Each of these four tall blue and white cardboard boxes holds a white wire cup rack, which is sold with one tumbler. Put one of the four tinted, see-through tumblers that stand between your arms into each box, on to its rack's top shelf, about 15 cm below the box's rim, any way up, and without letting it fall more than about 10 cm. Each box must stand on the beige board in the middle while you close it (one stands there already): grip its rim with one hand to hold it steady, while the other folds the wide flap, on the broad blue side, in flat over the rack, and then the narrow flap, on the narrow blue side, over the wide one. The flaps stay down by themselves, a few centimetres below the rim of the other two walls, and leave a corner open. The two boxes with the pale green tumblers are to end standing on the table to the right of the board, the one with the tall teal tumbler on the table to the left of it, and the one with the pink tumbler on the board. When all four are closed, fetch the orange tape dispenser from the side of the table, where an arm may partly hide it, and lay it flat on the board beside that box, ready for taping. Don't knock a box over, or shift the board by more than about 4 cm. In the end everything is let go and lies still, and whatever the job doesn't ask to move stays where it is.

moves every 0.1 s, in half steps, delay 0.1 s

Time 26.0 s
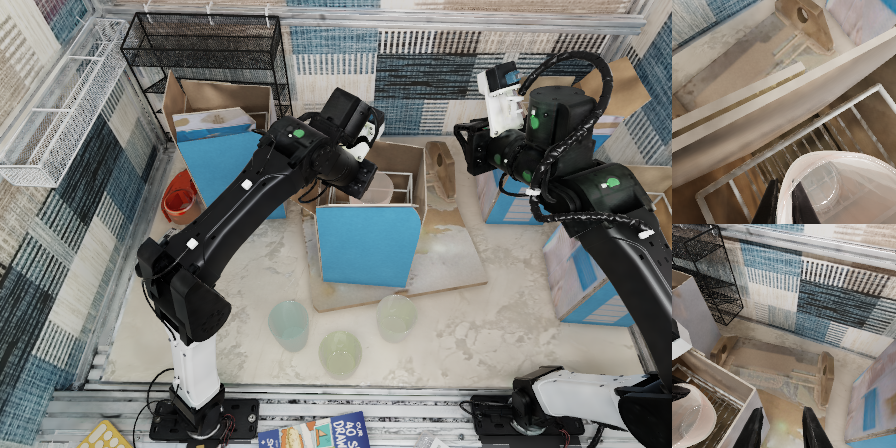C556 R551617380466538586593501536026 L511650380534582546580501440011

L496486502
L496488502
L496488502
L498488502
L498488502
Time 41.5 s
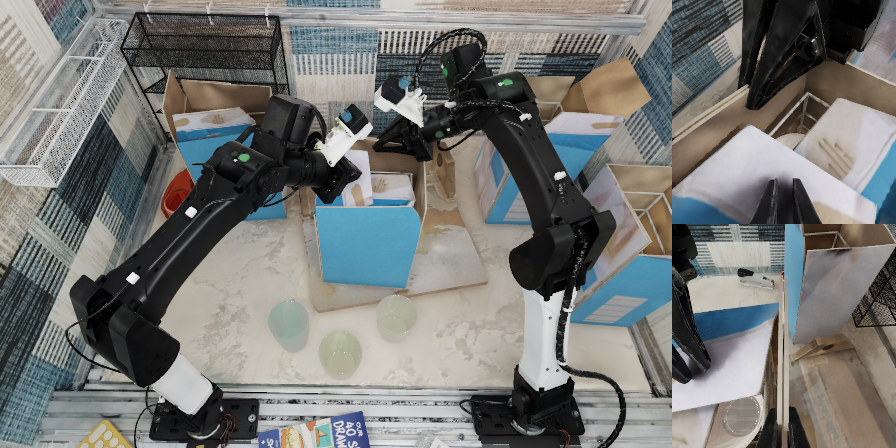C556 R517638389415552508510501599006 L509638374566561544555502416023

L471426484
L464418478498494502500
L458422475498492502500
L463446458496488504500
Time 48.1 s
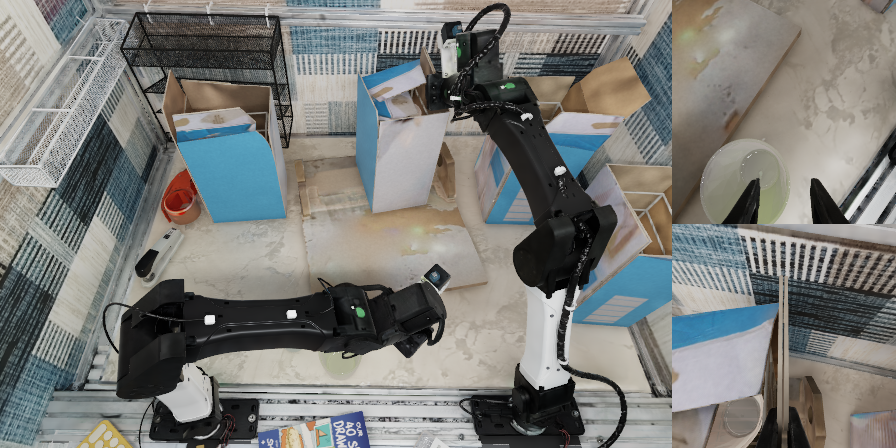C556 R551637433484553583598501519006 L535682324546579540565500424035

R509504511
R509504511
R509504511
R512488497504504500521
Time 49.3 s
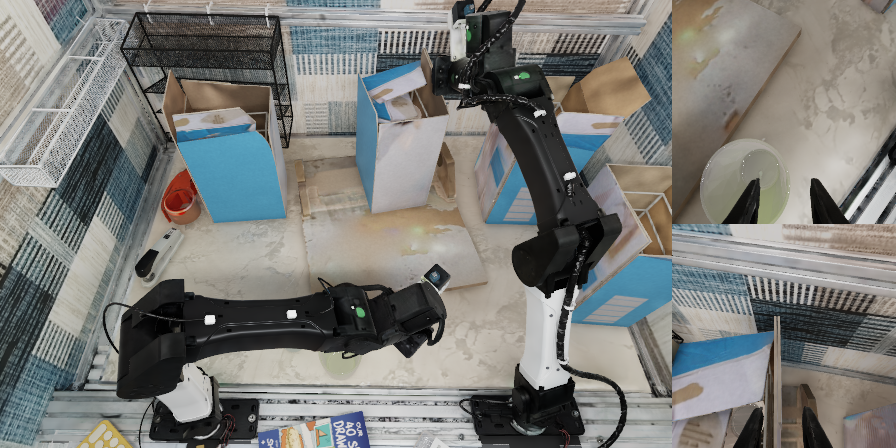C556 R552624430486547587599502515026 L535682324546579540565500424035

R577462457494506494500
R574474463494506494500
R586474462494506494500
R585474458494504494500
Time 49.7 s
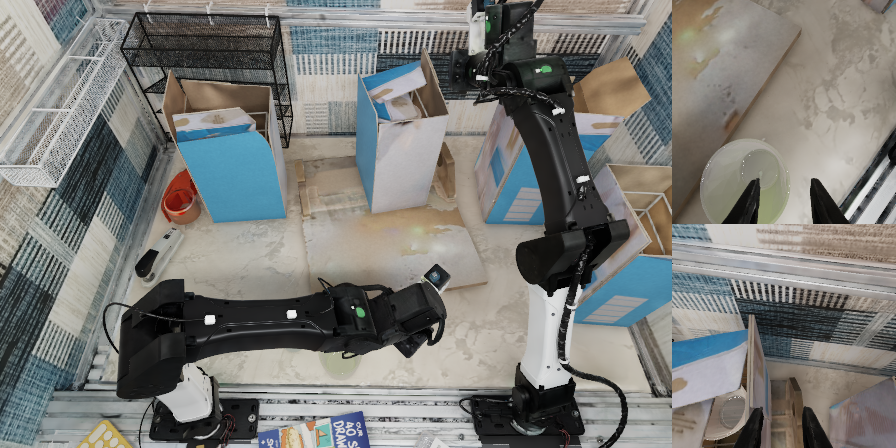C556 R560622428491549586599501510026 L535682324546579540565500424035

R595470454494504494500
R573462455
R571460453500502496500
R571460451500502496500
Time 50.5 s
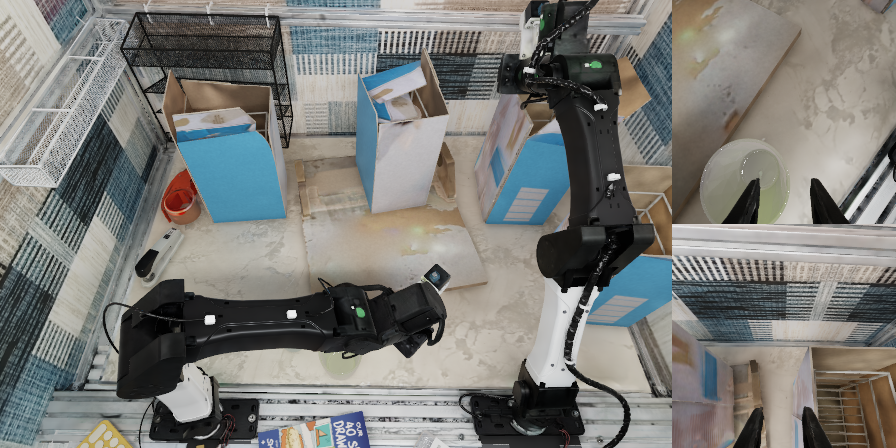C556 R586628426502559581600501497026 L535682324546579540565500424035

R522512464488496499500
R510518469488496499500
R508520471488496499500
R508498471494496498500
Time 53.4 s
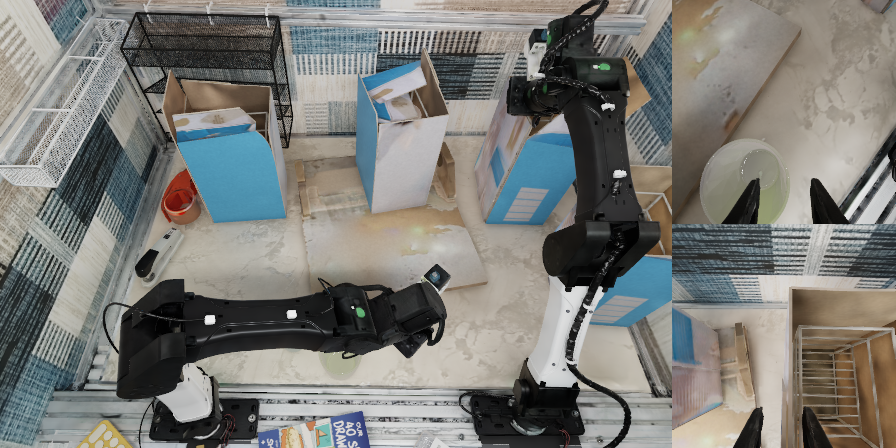C556 R591639420502574568600500497026 L535682324546579540565500424035

R503520512
R503520512
R503518512
R503518510
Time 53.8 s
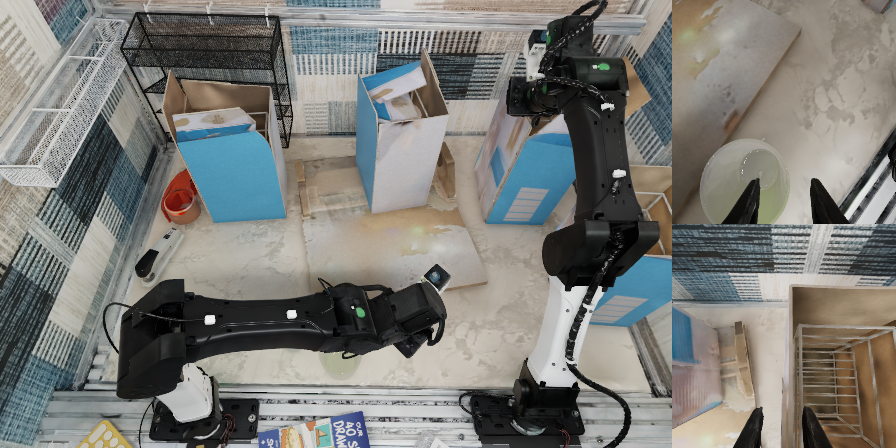C556 R591640420502574567600500497026 L535682324546579540565500424035

R503512508
R502504502
hold
hold
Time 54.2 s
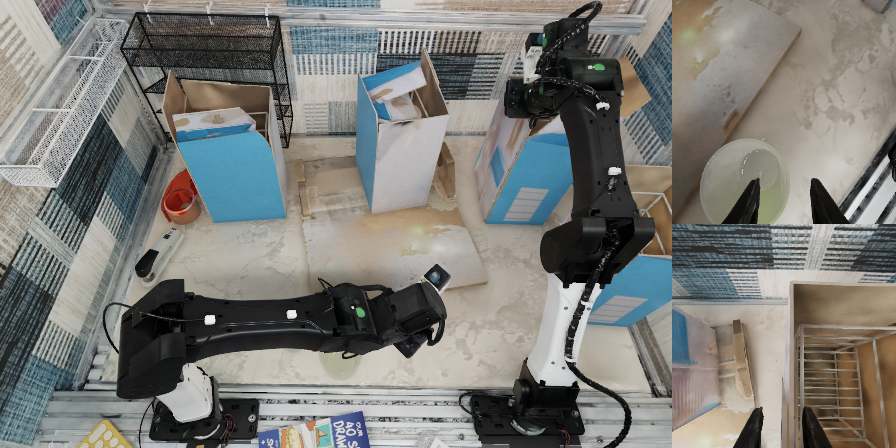C556 R591642421502575566600501496026 L535682324546579540565500424035

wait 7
R500496500502500500475
R500498500502500500475
R500498500502500500490
R498498500502498500495
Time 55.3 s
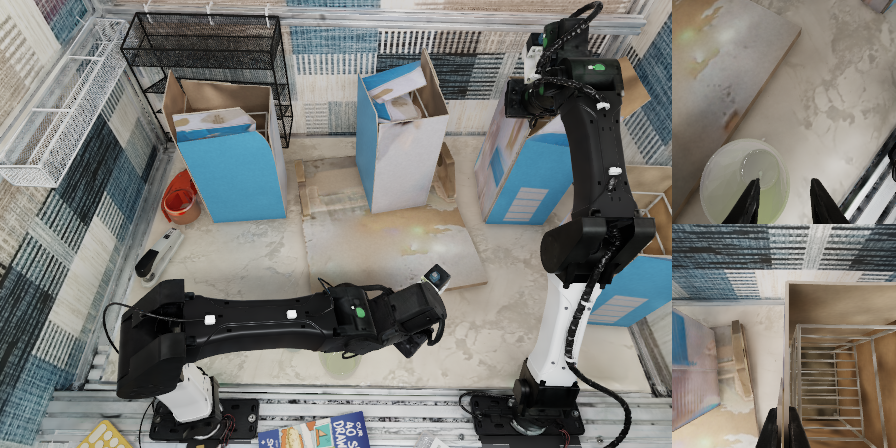C556 R591642421503575566600501496006 L535682324546579540565500424035

R498498500500498500495
R498498502500498500495
hold
hold
R498496504
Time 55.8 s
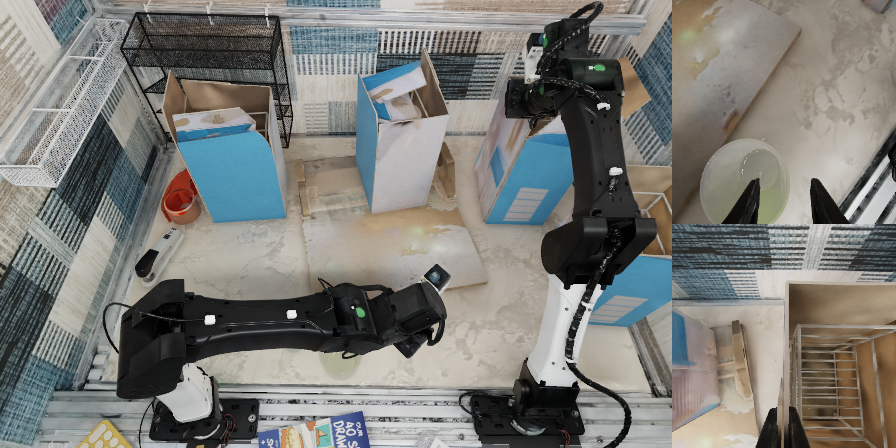C556 R591642421502575566600501496006 L535682324546579540565500424035

R500494506504500500495
R502484506508500497495
R504472506512500495495
R508452497516502495495
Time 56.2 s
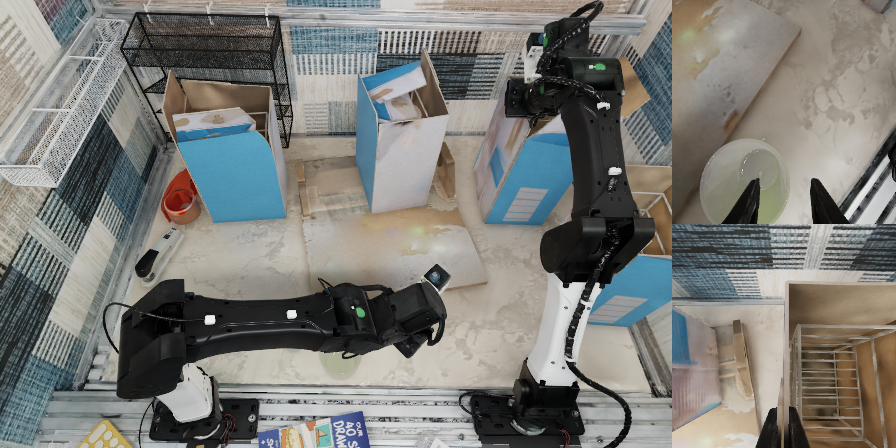C556 R591642421502575566600501496006 L535682324546579540565500424035

R511430489520504493495
R502414476522508495495
R493400462524512494495
R474396448522516497495
R460400439520518497495
R452414435514518499495
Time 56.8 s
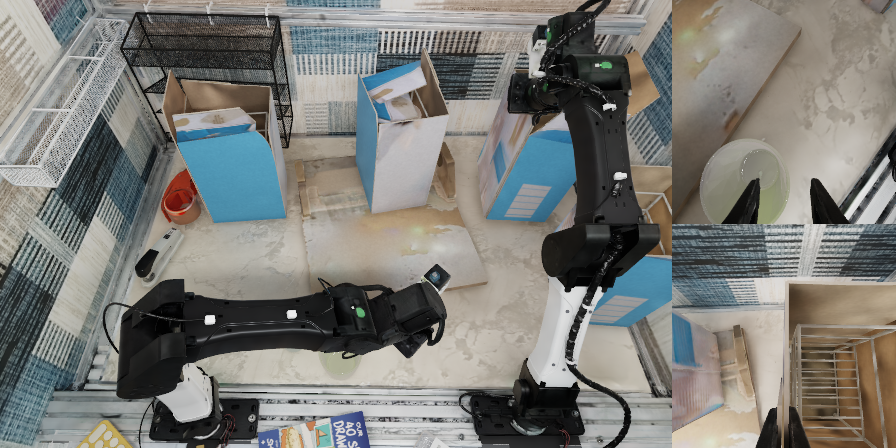C556 R590635418505572569600500492006 L535682324546579540565500424035

R457430433510520499495
R477438423506522500495
R490442412506524498495
R495442400506522498495
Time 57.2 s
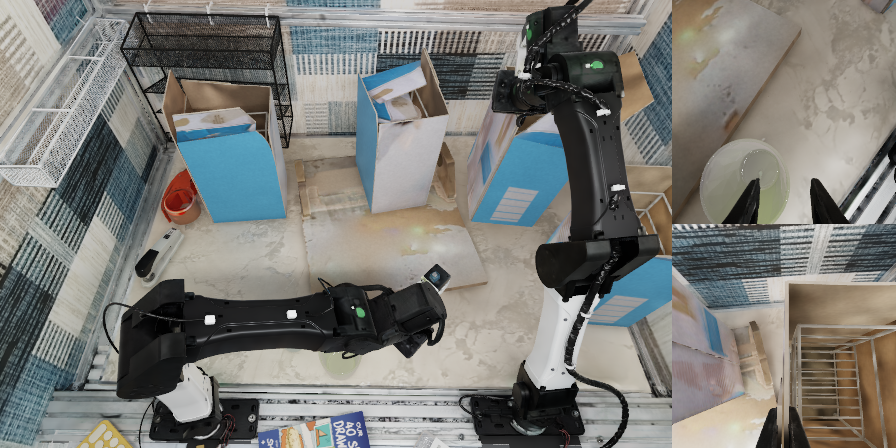C556 R580628409508572569599502486006 L535682324546579540565500424035

R495448392506518498495
R498460414506516498495
R491474420504512496495
R481484425504510496495
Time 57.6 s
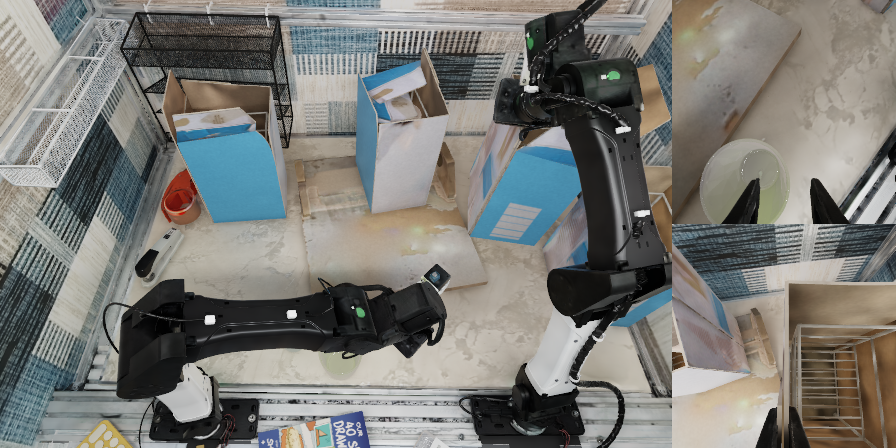C556 R578623396511572569598503482006 L535682324546579540565500424035

R482492439502508496495
R470486440506504496495
R462482442508502495495
R465484450508502495495
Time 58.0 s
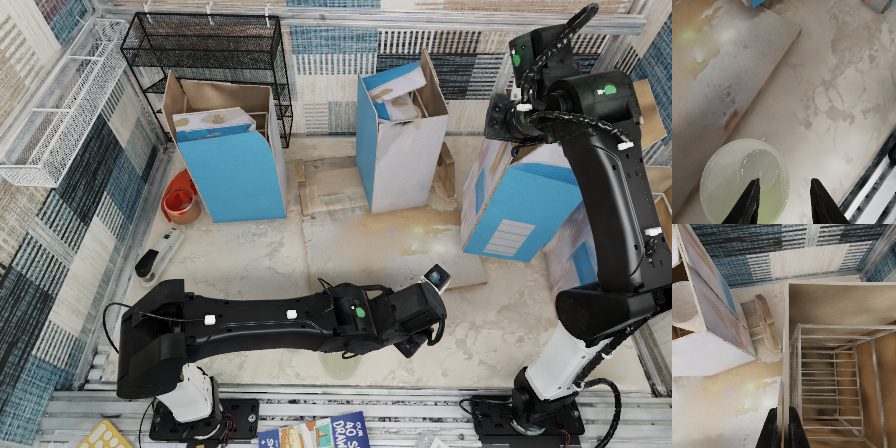C556 R571624387510573567598502483006 L535682324546579540565500424035

R455482455508498497495
R453484459508498495495
R461488462506500494495
R451490463506496494495
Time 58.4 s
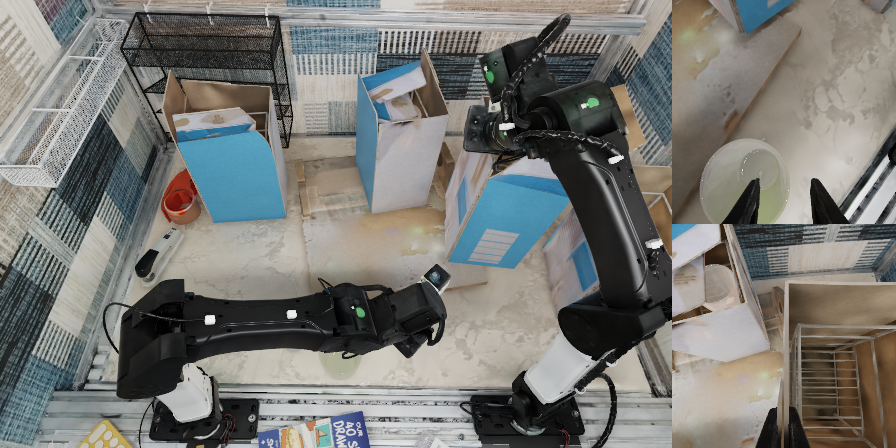C556 R560624382506573568599503489006 L535682324546579540565500424035

R450490467506496496495
R458490475506498494495
R451490479506496496495
R445490486506496494495
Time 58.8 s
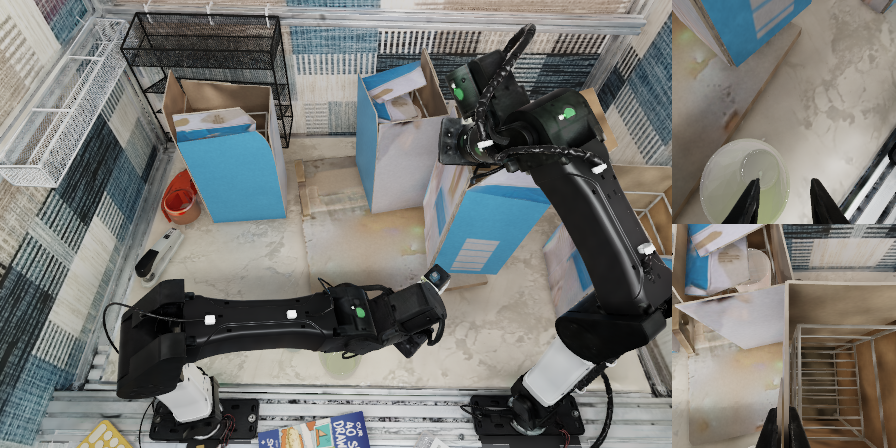C556 R549624376500573568600503496006 L535682324546579540565500424035

R449494489506496494495
R443496490506494494495
R441496490506494494495
R449492493508494493495
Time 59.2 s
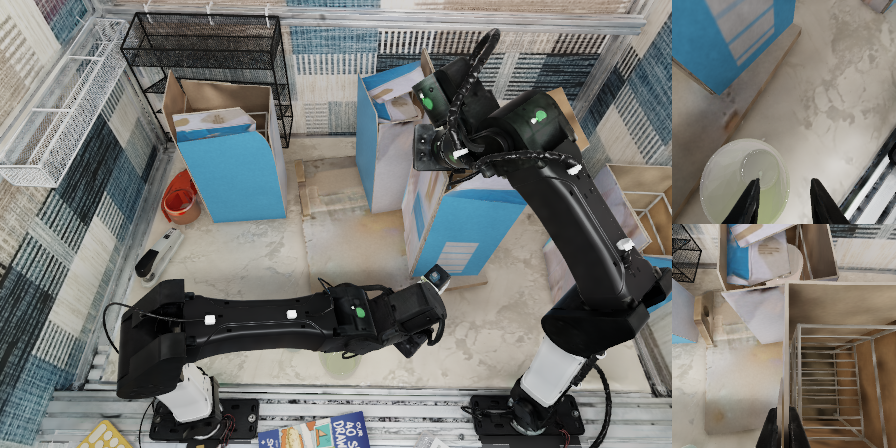C556 R538624374495573568600504503006 L535682324546579540565500424035

R443494492508492493495
R441496490508492493495
R451492493508494493495
R445494490508492495495
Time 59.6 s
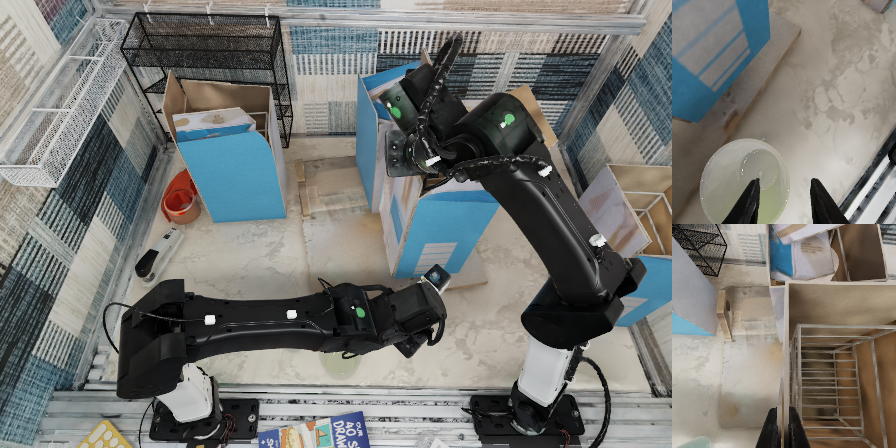C556 R524624372488572568599504513006 L535682324546579540565500424035

R443496486508490495495
R459496487508494495495
R451498479508488495495
R448498475508486495495
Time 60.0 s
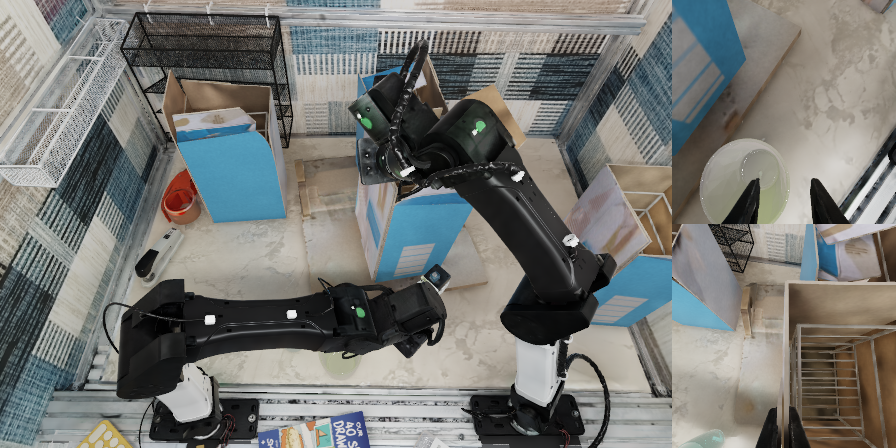C556 R515625370483572567598504520006 L535682324546579540565500424035

R436496468508476495495
R428496465508470497495
R428494473508464497495
R428492479508460499495
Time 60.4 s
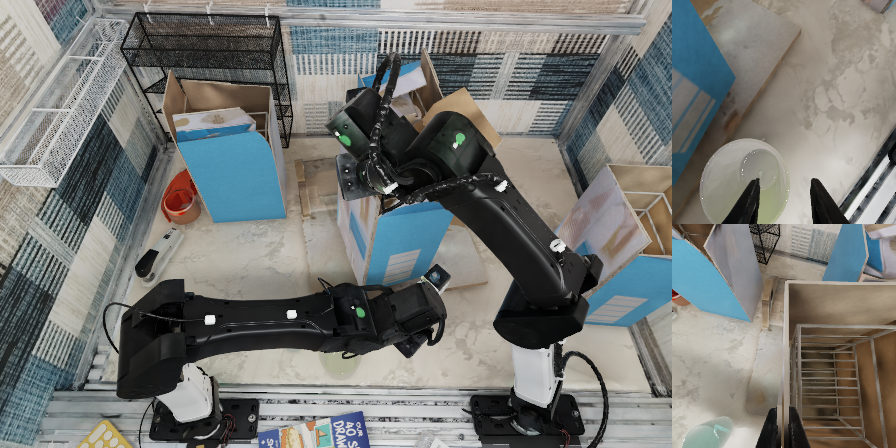C556 R505626363474572564594504533006 L535682324546579540565500424035

R433494494510460499495
R438496504512462501495
R451498511512468503495 L502498502500500498500
R461502517512476503495 L504496502
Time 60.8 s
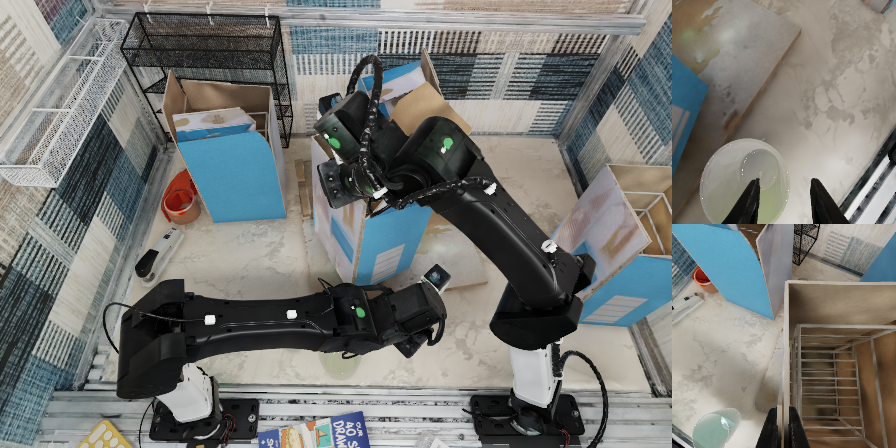C556 R497627362465572560588503548006 L535682324546579540565500424035

R481502511512484503495 L506516502
R499498510512490505495 L506534502498500502500
R508492503512494505495 L506552504
R510480501511498507495 L502562504498500506500
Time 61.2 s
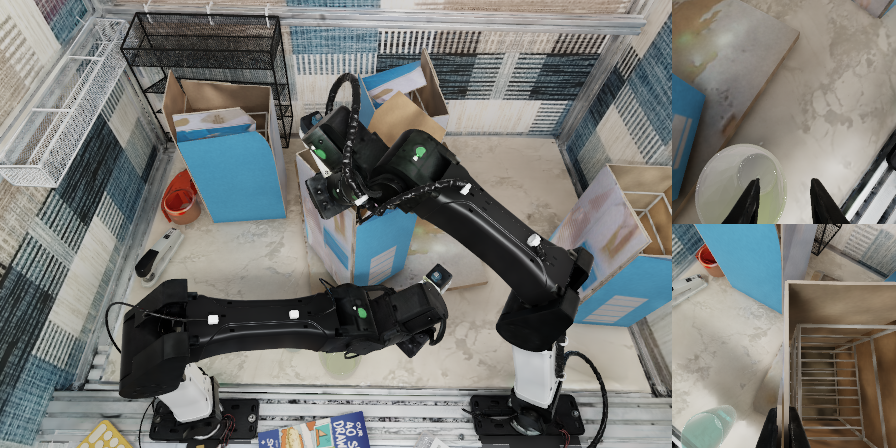C556 R493637363463575555583501555006 L537683324547578540565500424035

R506472502513498509495 L498560504498500506500
R506472502511500507495 L498540504
R508480499508500503495 L498530506
R506486500506500502495 L496528506
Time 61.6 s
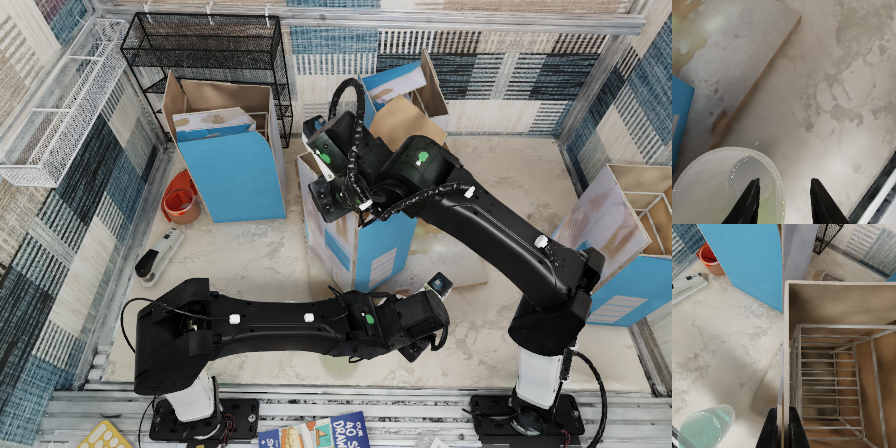C556 R494637363462574555583501556006 L538690324546580540565501424035

R506490500 L494532506
R506496498502500500495 L494538504
R506500498 L494538504496500506500
R506504496500498498495 L494536504
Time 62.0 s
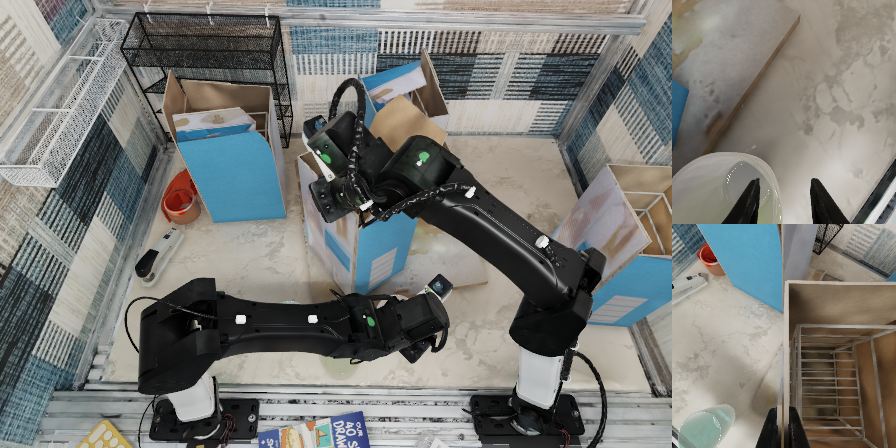C556 R494637363462574555583502556006 L539692324546579540565500424035

R506506496 L492532505
R506506496 L490524505
R506506496 L490520505
R506506498 L488520505
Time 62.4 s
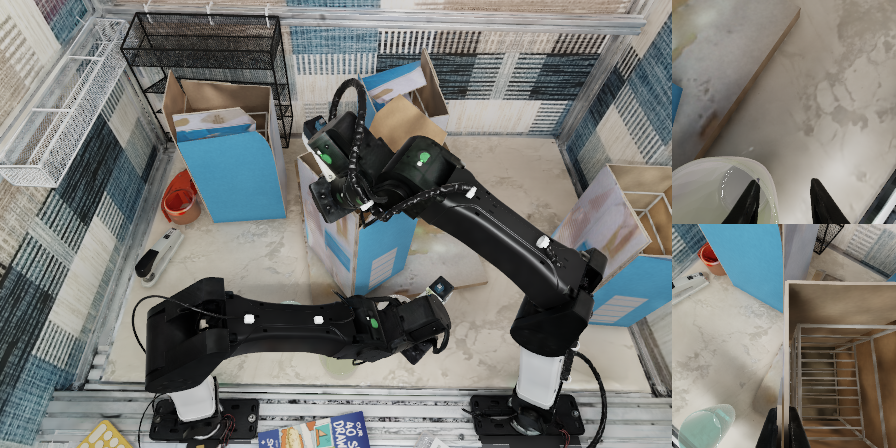C556 R494637362461574555583502556006 L539694324546579540565501424035

R506506498 L488520503
R504506498 L486520503
R504506500 L486520503
R502508500 L488516503
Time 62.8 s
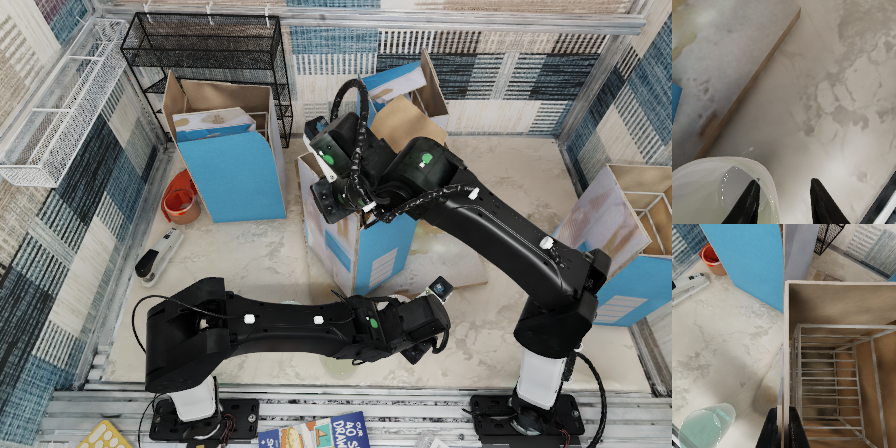C556 R494637362461574555582502557006 L538695324545580540565501424035

R502508500 L494510502
R502506500 L498504500
R502508502
R502508502
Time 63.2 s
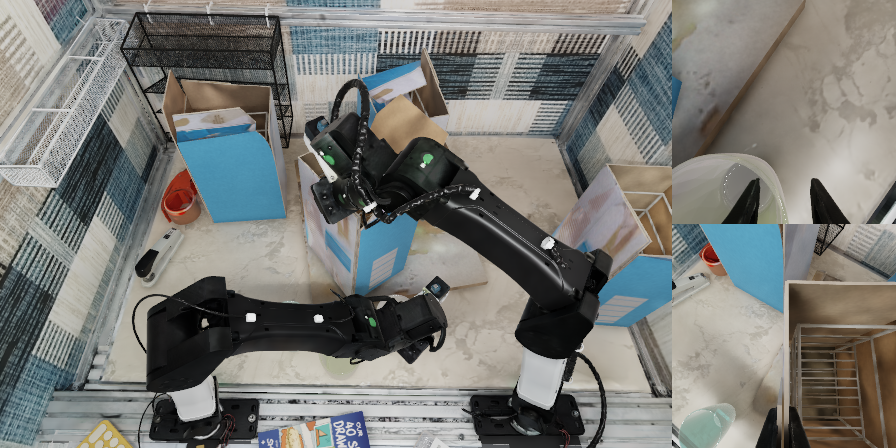C556 R494637362460574555582502557006 L538696325545581539565501424035

R502508500
R502508500
R498496496500500498521 L500500500500500500464
R493484492500500500521 L500500500500500500464
R491464493504500502516 L500500500500500500485
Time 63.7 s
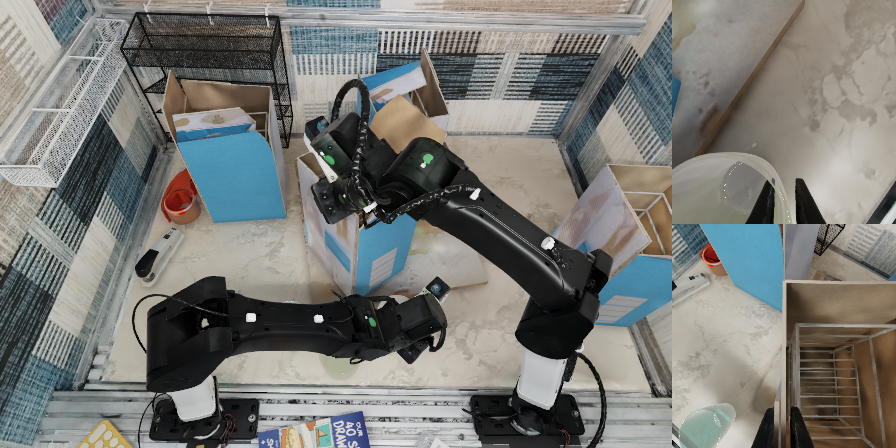C556 R494637362461574555582502557025 L538697325545581539565501424010

R490444497506500506500 L500500500500500500490
R492430497511496507500 L500500500500500500490
R492428495515492509500 L500500500500500500490
R496426496517484511500 L496500500
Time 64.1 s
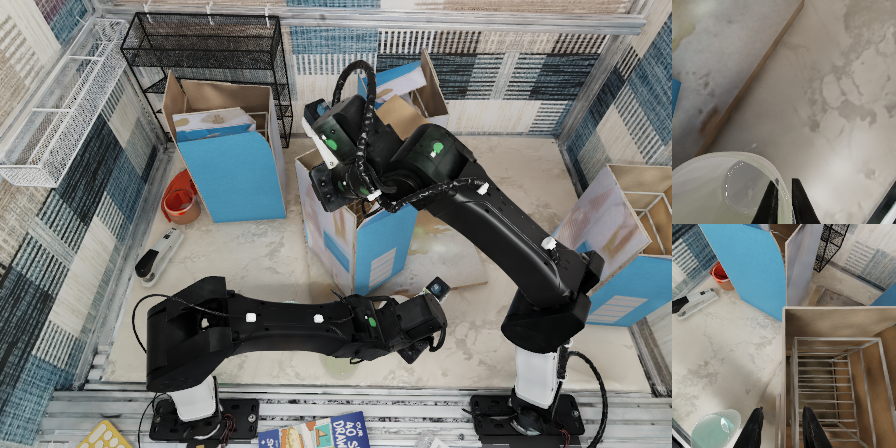C556 R493627363456569558582504557026 L538697325545581539565501424010

R496422500519476513500 L494500500500498504490
R517422513519470513500 L490488501
R538426526519470515500 L488474501
R548434529519470513500 L486462501502496506490
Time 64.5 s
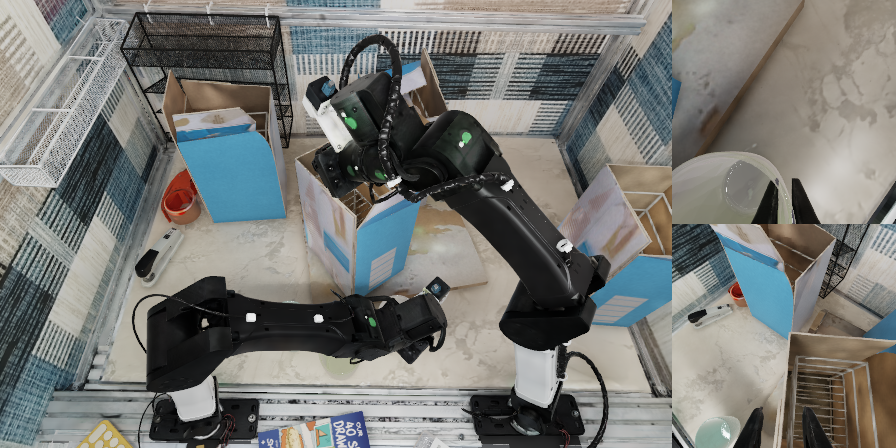C556 R494618364448562558576503565026 L538696325545581539565501424010

R556428524519468517500 L478438497502494504490
R553422519521466519500 L474412496504494500490
R555430518521464519500 L472388498506492494491
R553442521519464517500 L472366500509490487491
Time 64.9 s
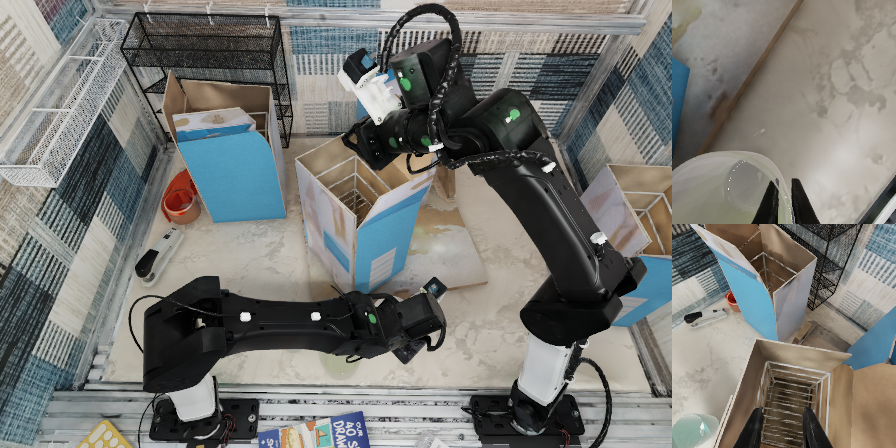C556 R506613373440557556569502572026 L534695324539584537565504424010

R551450521517464517500 L468360498511490485491
R549452521517464517500 L462366495511490489491
R526460504515470513500 L470400494509492491491
R524462502515468513500 L465404492510492493491
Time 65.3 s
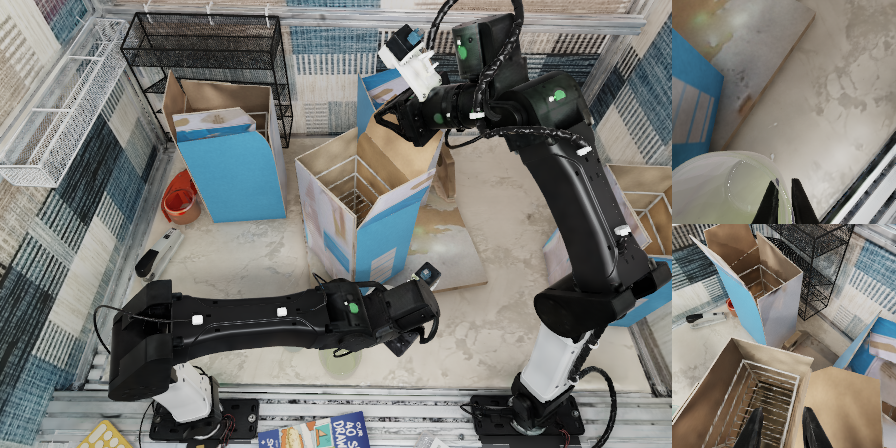C556 R519609381432552553562502578026 L529680323541582540567502426010

R526464506515468513500 L457402493510492493491
R541466519515468515500 L451386491511492491491
R529476516511476511500 L464394496511492487491
R521492513509472509500 L462392497511492487491
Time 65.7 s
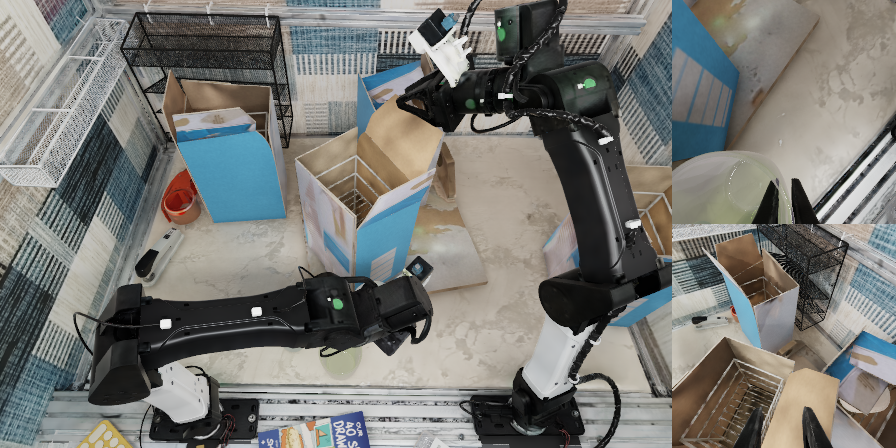C556 R527605385425544549555499584026 L524671322540582541568504427010

R519500513507470510500 L456396497511492489491
R532500522509470511500 L448390495511492491491
R538506528509474511500 L442378498511492489491
R527510518507472512500 L438374502513494487491
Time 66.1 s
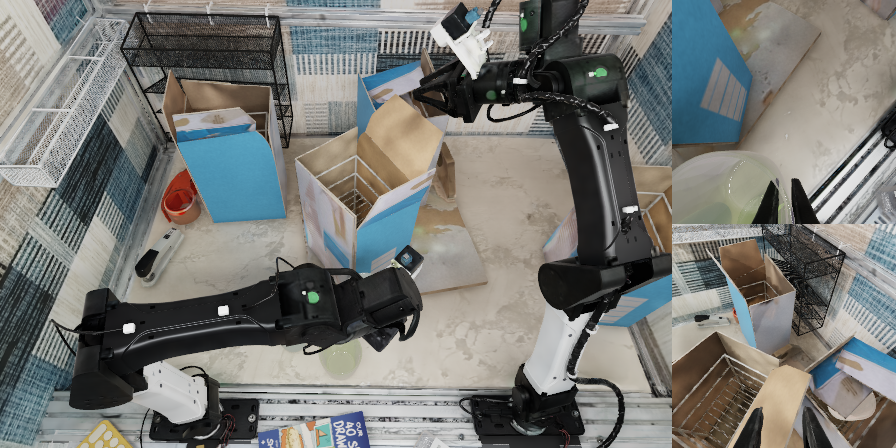C556 R534606391420540544547498588026 L519661321541581543570503428010

R517512511507472512500 L436378504511494489491
R510514505507474510500 L432386508511494491491
R506516504507476510500 L433388514512494493491
R504520504505476510500 L433392516514496493491
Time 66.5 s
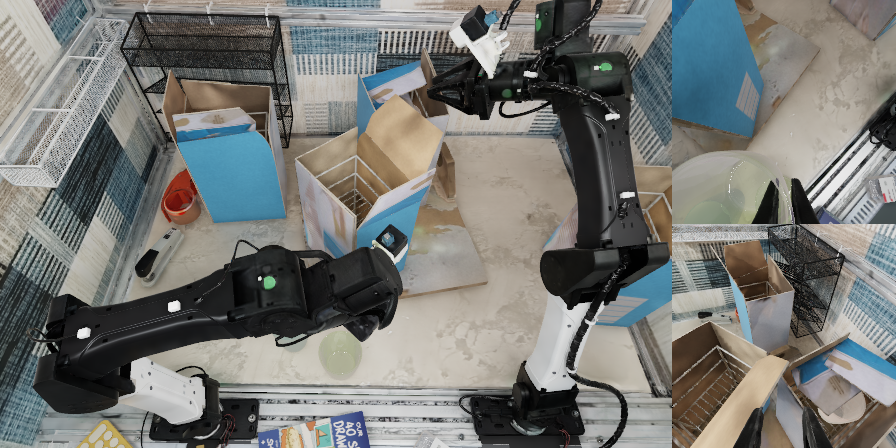C556 R539609395415536538540496592026 L513646320544578545570502429010

R500524504503478510500 L431392525514496493491
R498524502503480510500 L434390526514498493491
R496524500501482508500 L435390524513500491491
R494518498503484508500 L446394526513502491491
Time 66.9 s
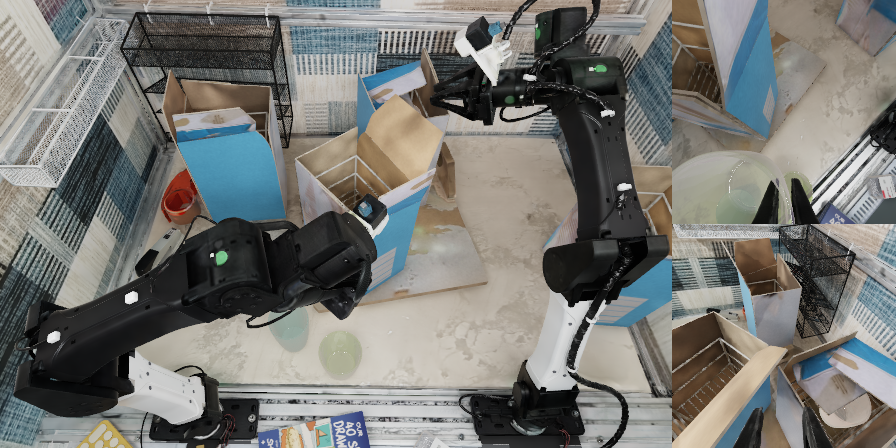C556 R541616396411534531532498595026 L505630325545574550573502431010

R494512496505484510500 L456404529514504493491
R494518496503484510500 L464408532514504493491
R493506492503488508500 L475436522510504495491
R493496488507488508500 L484438525510506493491
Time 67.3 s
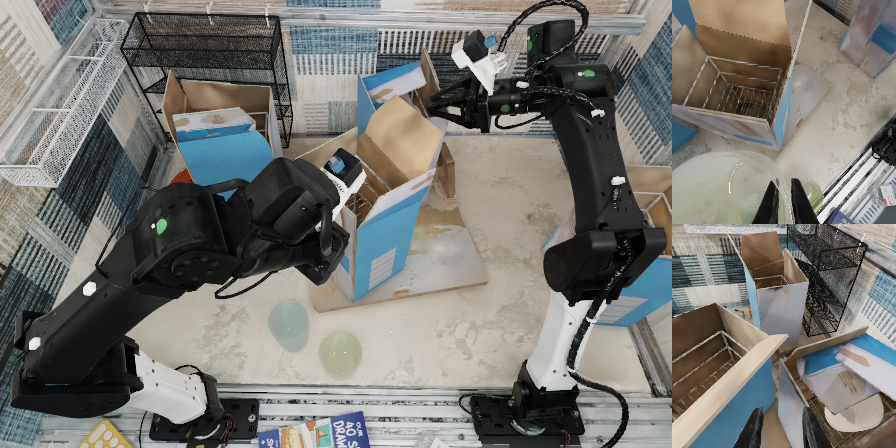C556 R541620397410533527528499596026 L500618330548570553573502432010

R491498487505488510500 L488434535511506491491
R491504487503488510500 L493422545515504487491
R491500483505488510500 L504422554519506485491
R488488477507488510500 L512430555519506485491
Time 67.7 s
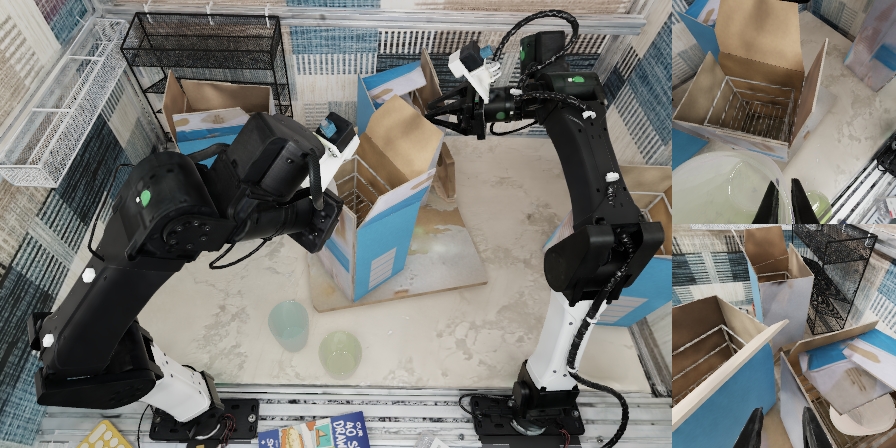C556 R540626398408532524525501597026 L500610338549567556574502433010

R490482475509488507500 L516436557519506487491
R490476475509490507500 L524448563517506487491
R488478475507490508500 L529454568517506487491
R488480475505490508500 L526460558517504487491
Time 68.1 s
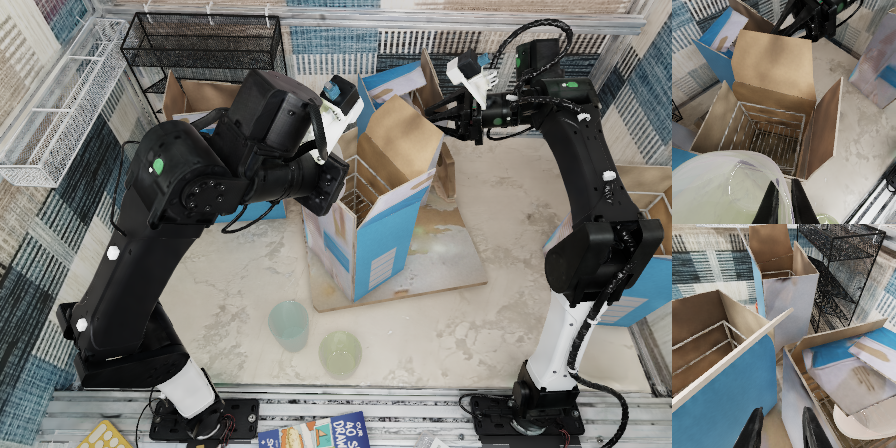C556 R540629397407531522523500597026 L502607350550564559574503433010

R488478475505490508500 L532468558515504487491
R488476475505492508500 L534472552515504487491
R488476477505492508500 L531472550515502487491
R488470477505492508500 L529474542513502487491
